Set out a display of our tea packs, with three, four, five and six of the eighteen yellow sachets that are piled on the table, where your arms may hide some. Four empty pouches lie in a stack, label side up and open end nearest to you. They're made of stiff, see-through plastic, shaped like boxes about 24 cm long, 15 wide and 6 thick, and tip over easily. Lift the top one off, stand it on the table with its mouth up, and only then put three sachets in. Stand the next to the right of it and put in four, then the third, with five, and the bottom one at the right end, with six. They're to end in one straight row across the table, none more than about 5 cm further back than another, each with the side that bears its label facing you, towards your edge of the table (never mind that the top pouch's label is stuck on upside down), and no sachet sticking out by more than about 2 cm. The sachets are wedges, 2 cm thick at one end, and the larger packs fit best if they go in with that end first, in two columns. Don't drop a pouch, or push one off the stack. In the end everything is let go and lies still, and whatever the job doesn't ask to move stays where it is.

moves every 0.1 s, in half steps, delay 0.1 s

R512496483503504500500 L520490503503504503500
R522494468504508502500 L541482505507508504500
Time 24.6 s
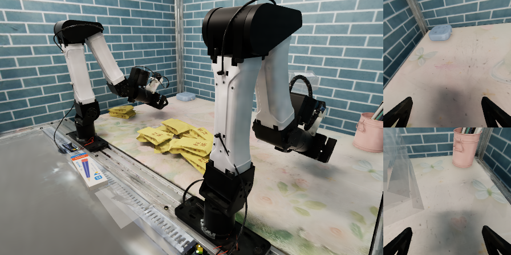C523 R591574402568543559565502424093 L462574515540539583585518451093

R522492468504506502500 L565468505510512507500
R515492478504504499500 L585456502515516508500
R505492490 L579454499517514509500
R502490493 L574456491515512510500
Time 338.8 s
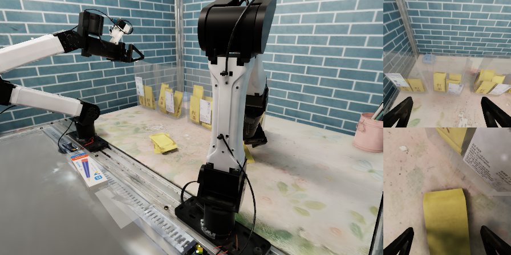C523 R540586421497584554600500506088 L447521485565526571574495433092

R494504497497498506500
R496504496
R497504497
hold
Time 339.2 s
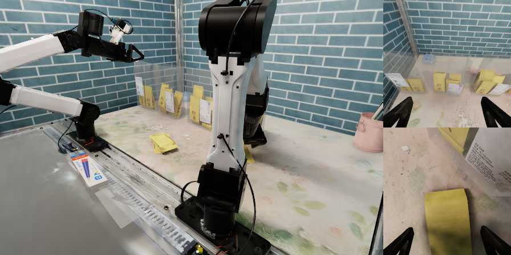C523 R539587421494585553600503506088 L447521485565526571574495433092

hold
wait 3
R506506495
R510512488
R509512489500500500460
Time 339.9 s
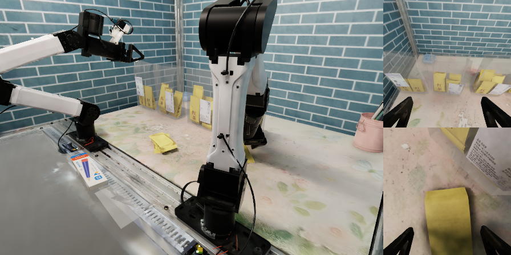C523 R540587420494585552600503506088 L447521485565526571574495433092

R502512490500500500460
R496512493499498501469
R495512494500498500490
R495512494500498500495
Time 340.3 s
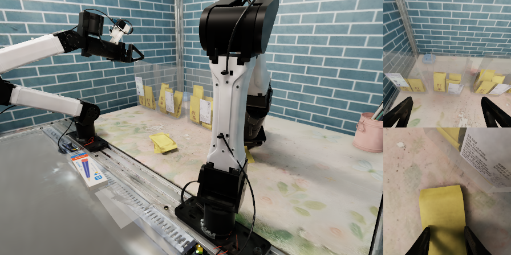C523 R541587420494585552600503506040 L447521485565526571574495433092

R496510493
R496508493
R496508493
R492494494497498500500
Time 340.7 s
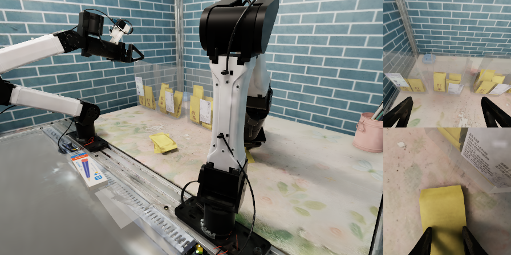C523 R541588420494584553600503507040 L447521485565526571574495433092

R486480494497494500500
R473470498496486501500
R460462499496480501500
R443456510500468500500
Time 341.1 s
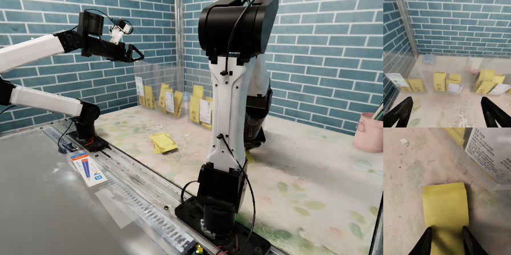C523 R539588418492586551600503509040 L447521485565526571574495433092

R433452519504460499500
R424458522504454499500
R419466522504450499500
R420478520504450502500
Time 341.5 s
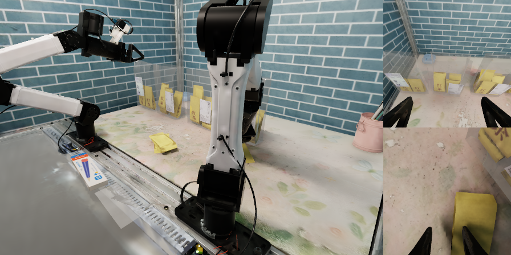C523 R529584420483586548596503529040 L447521485565526571574495433092

R426486518504454502500
R447492514501468501500
R454496513501474501500
R463496516503478500500
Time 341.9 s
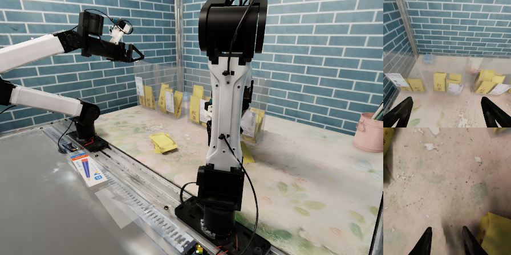C523 R519585420473586543588503548040 L447521485565526571574495433092

R467496517504480502500
R473496518504482502500
R480494519506486500500
R482494522507488502500
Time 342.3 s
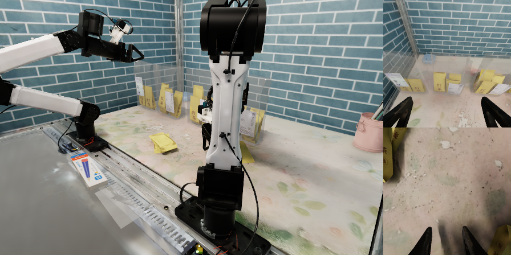C523 R514587420469587539583505556040 L447521485565526571574495433092

R484492524507490502500
R488496522507492502500
R488498519507494502500
R490498521507494502500
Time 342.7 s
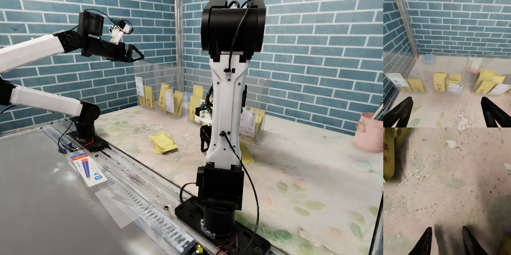C523 R513589420467586538581505559040 L447521485565526571574495433092

R491494517506496500500
R490494512
R491490511
R493492510
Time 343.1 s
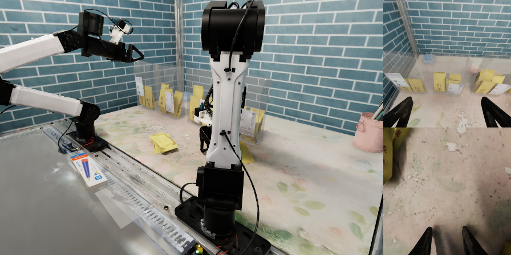C523 R512590421467586539580503560040 L447521485565526571574495433092

R494492508
R494492508
R496492507
R498492507
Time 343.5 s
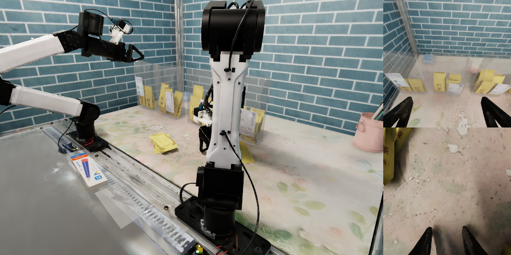C523 R512590422467586539579503561040 L447521485565526571574495433092

R500492508
R500492508
R500494506
hold
hold
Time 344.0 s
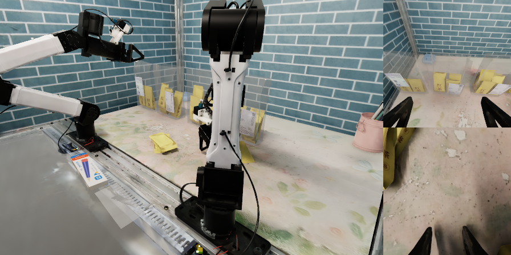C523 R512589423467585540579502561040 L447521485565526571574495433092

hold
R503482497499502501520
R509462497499504501520
R533448494499516501532
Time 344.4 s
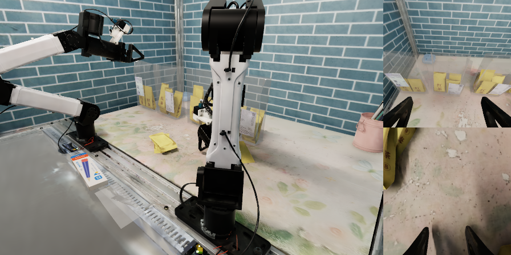C523 R512588423466585539579503561054 L447521485565526571574495433092

R557440487499528499521
R580452480496540498520
R591468474493546498509
R573484478492536497505
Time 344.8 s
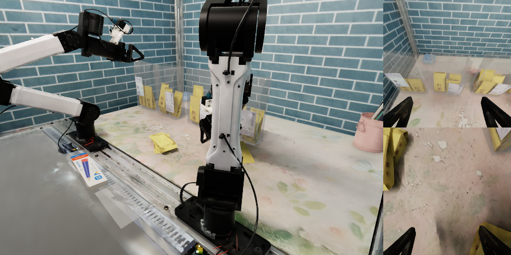C523 R519580423470585544586503551086 L447521485565526571574495433092

R576494478490538495500
R583496480492542494500
R573496484495536494500
R575504484496536493500
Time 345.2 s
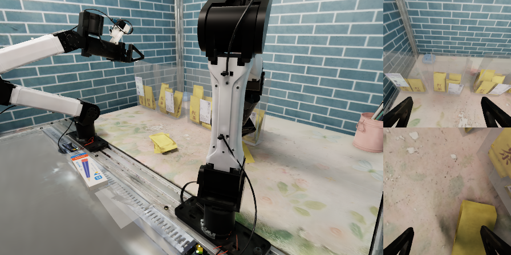C523 R529579421478586545594506534088 L447521485565526571574495433092

R567510486497534491500
R558512489499528493500
R544526491499520493500
R527538491497514494500
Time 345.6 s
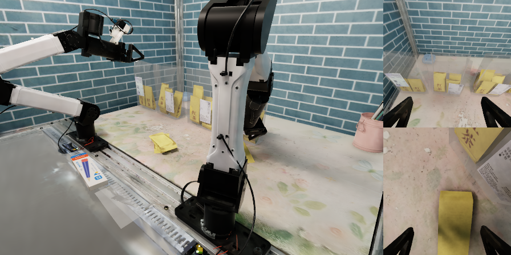C523 R538580420485587548598505521088 L447521485565526571574495433092

R516548488496510496500
R516542488496508496500
R516534491497506494500
R516528493497506494500
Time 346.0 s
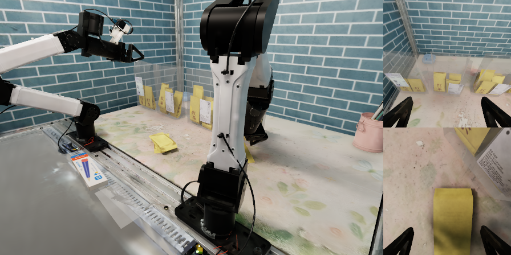C523 R538584420486587547598505519088 L447521485565526571574495433092

R516530491497506494500
R514530489497506494500
R513532488496506496500
R514532489496506496500
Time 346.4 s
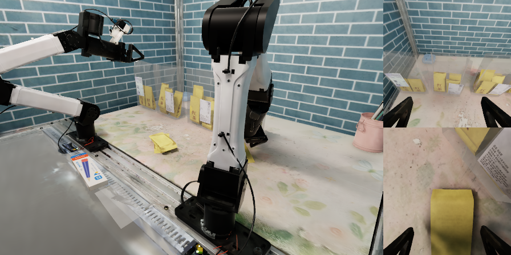C523 R539587420487587548598505519088 L447521485565526571574495433092

R514528489496506496500
R513522488497506494500
R513516488497506494500
R512514486496506496500
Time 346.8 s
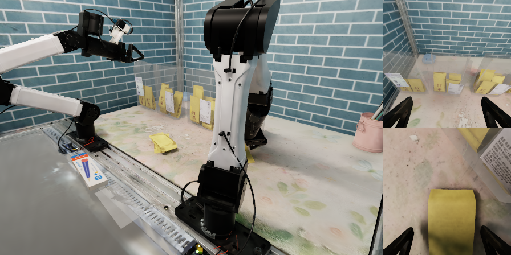C523 R539589420487587548598504519088 L447521485565526571574495433092

R513514488496506496500
R512514486496506496500
R510512488496506496500
R507508490
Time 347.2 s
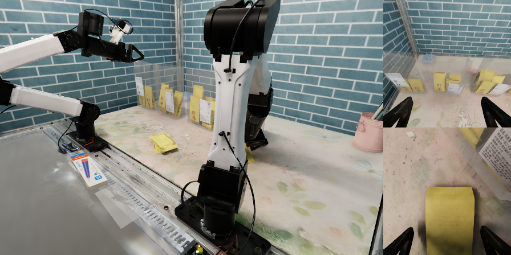C523 R540590420488587547598504518088 L447521485565526571574495433092

R506502497
hold
hold
hold
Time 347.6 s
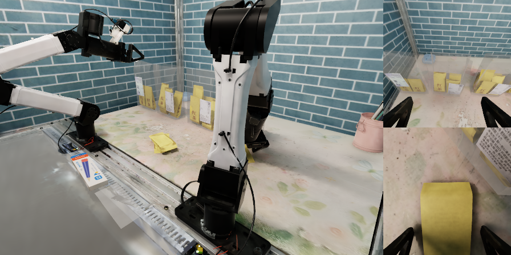C523 R540590419490588547599502516088 L447521485565526571574495433092

hold
R500500500501500501491
R500502500501500501491
R499502499501500501460
R497502500501498501460
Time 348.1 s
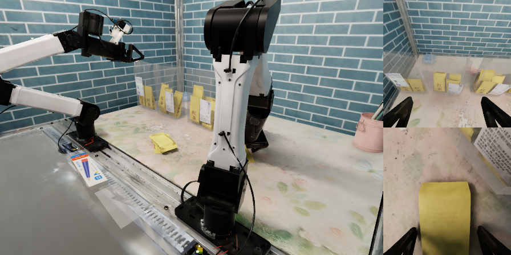C523 R541590419491588547599502516072 L447521485565526571574495433092

R496502501499498501475
R496500501500498500489
R496500501501498501490
R496500501499498501490
hold
R490486501499494501490
R486472502501492501490
R467462506501484501490
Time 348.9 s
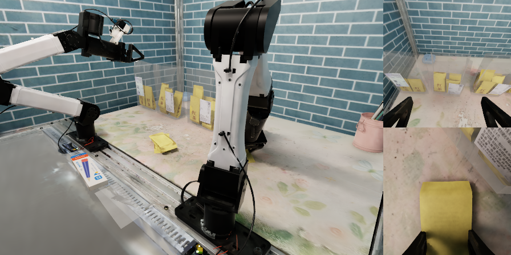C523 R541591418490588546599503516050 L447521485565526571574495433092

R450454509501474501490
R427452516503460500490
R413456519506452500490
R435468512503462500490
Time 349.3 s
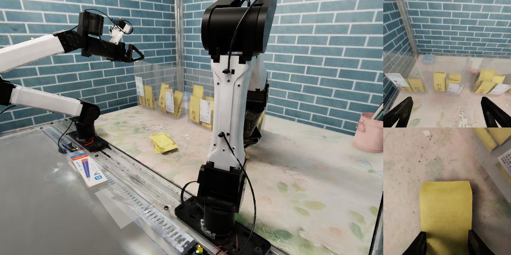C523 R534587419485589544596503527050 L447521485565526571574495433092

R430478511503460500490
R433482514504462502490
R437484515506464500490
R443492513504468502490
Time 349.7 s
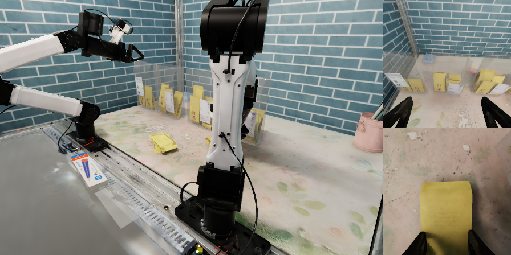C523 R523586420477588540589503545050 L447521485565526571574495433092

R452500510501472501490
R456504509501474501490
R463504510503478503490
R471502511504482502490
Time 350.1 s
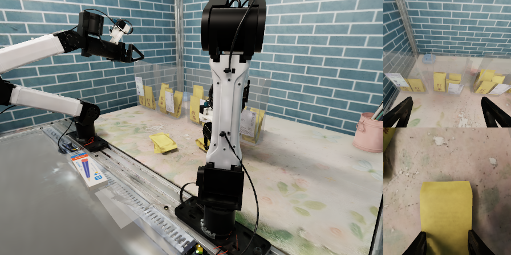C523 R516587421472589537583503556050 L447521485565526571574495433092

R476502512504484502490
R477502513504484502490
R480504514506488503490
R483504514507490502490
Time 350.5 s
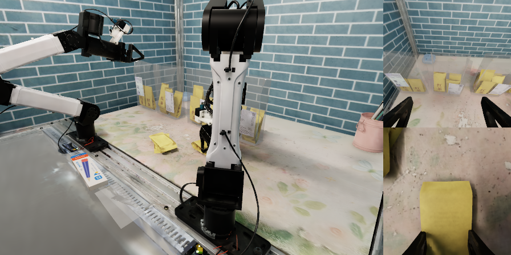C523 R514589420469589534579504561050 L447521485565526571574495433092

R485504514507492502490
R487504510504492502490
R487504504503492503490
R487500501503494503490
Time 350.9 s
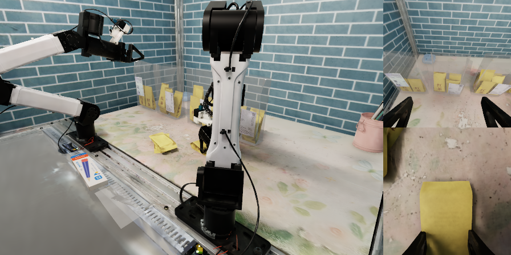C523 R513590422469588535578503562050 L447521485565526571574495433092

R489498500501494501490
R489500500501494501490
R489500500501494501490
R490500498
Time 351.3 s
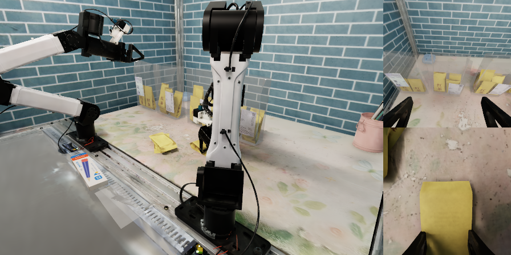C523 R513590422469588535578502563050 L447521485565526571574495433092

R493500498
hold
hold
hold
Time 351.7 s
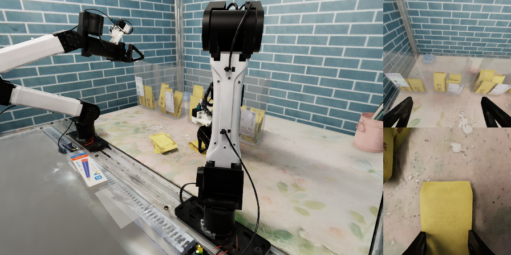C523 R512590422467588535577503564050 L447521485565526571574495433092

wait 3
R500500500500500500525
R500500500500500500525
R501500499500500500518
hold
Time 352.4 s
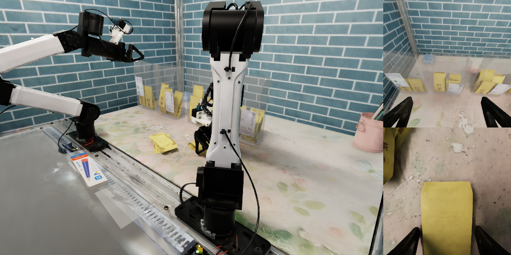C523 R511590422467588535576503564074 L447521485565526571574495433092

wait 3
R501480501
R501460501
R496428504495502494500
R490394512495504489500
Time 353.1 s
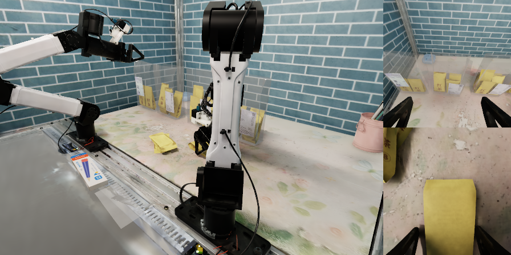C523 R511590421467588533576504565074 L447521485565526571574495433092

R468376516488508476505
R453382503477512467505
R441432493470518468506
R442478488468526472500
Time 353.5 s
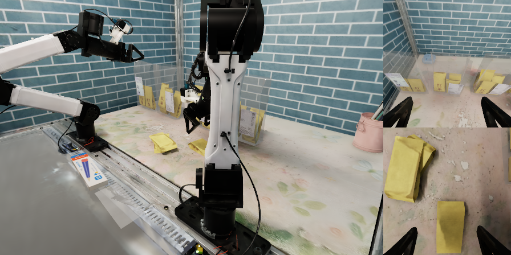C523 R502571427474591533574497567079 L447521485565526571574495433092

R452518487467530476500
R452530496468532475500
R447514508478530474500
R442502517485530473500
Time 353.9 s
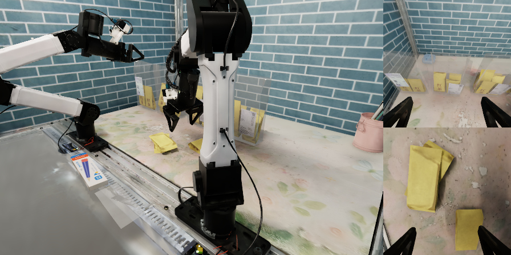C523 R488572427486597519578499562082 L447521485565526571574495433092

R443508515488530473506
R449520513487530471506
R463524507488528473500
R486532502488524476500
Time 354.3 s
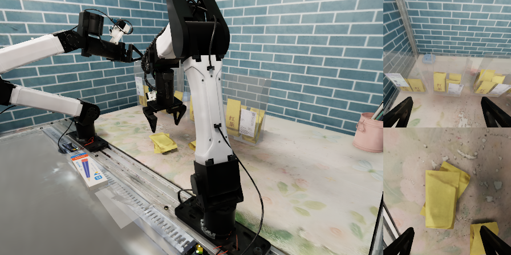C523 R475575430495599514582496557087 L447521485565526571574495433092

R506534500489518480500
R516532502489514483500
R515520505493510484500
R514516506496508487500
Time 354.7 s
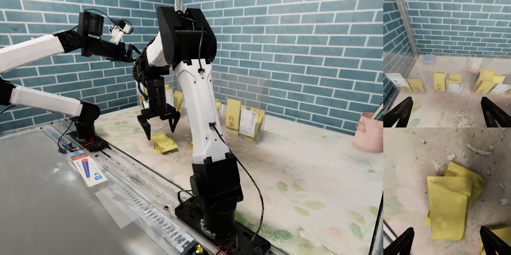C523 R473582430502600507585494553087 L447521485565526571574495433092

R513512505497506489500
R513512505497506489500
R511514506497504489500
R511508506499504490500
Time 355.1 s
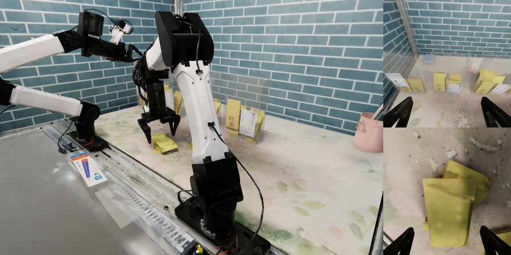C523 R473585430504600504585494552087 L447521485565526571574495433092

R511506506499504490500
R510506507499504490500
R510510507499504490500
R511506506499504490500
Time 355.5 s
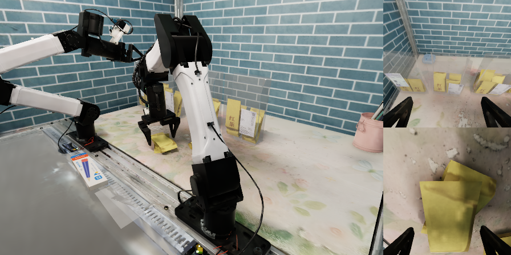C523 R473587430505600503585494552087 L447521485565526571574495433092

R511502506499504490500
R511496506500504492500
R511496506500504492500
R511496503500504492500
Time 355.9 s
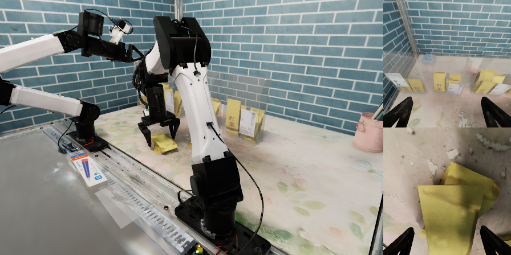C523 R473588430505600502585494552087 L447521485565526571574495433092

R511496503500504492500
R511496503500504492500
R508498500500502494500
R506500500
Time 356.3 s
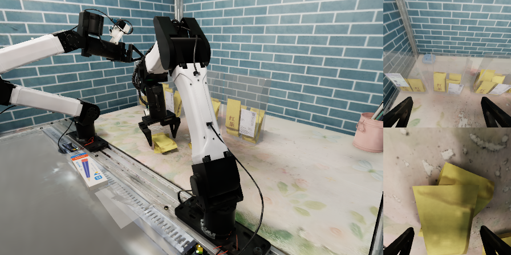C523 R474587431508600503586492551087 L447521485565526571574495433092

hold
hold
hold
hold
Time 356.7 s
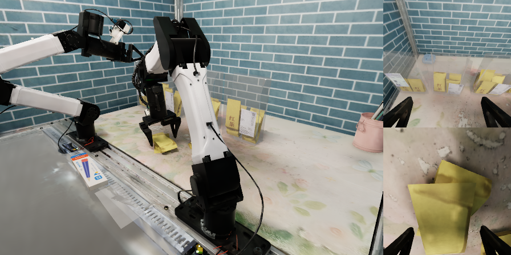C523 R475587430509600502586491550087 L447521485565526571574495433092

R500502500
R500504500
R499504499500500500460
R499504499500500500460
R500504500500500500470
R499504499500500500485
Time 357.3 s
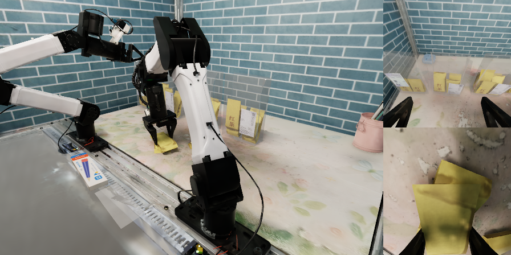C523 R475587430509600502586491550054 L447521485565526571574495433092

R500504500500500500487
R500504500500500500488
R500504500500500500488
R499502499
R500482500506500503490
R500460500511500506490
R507430504522502506490
